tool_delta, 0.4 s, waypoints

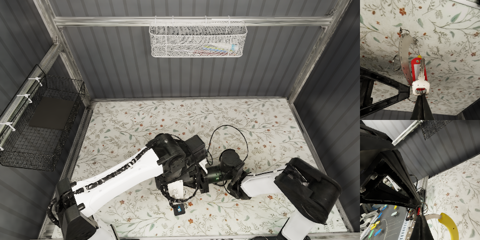R -8 702 301, -98 0 -20, -17 55 81, 2. L -37 680 292, -5 99 15, -97 -1 -23, 2. Camera 884, -1 77 63, 100 1 0

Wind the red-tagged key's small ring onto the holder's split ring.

R492494498500496550498 L500500500499500501498
